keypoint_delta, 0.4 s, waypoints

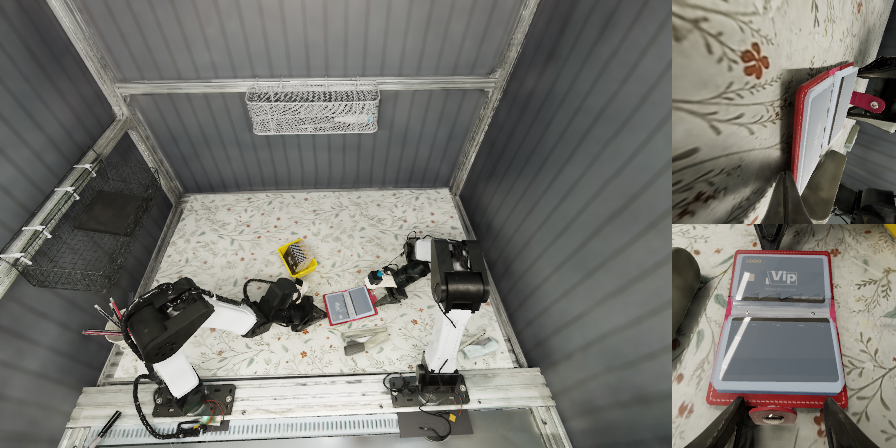R 114 870 410, -71 68 -19, -26 -1 96, 54. L -50 871 347, 78 59 19, 56 -81 18, 0. Camera 886, -1 78 63, 100 1 0

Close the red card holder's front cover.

R499501499505502492502505500 L510483504509482505512484506
